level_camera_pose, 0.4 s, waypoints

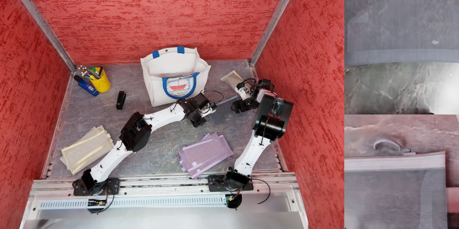R 373 916 537, -23 91 36, 91 7 40, 91. L 148 920 450, 41 89 18, 40 0 -92, 46. Camera 934, -1 88 47, 100 1 0
R593729384477591536591507540091 L537730362541589518540500408046

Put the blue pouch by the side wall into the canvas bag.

R582730377476591533591510539091 L536731362540590516540499408046
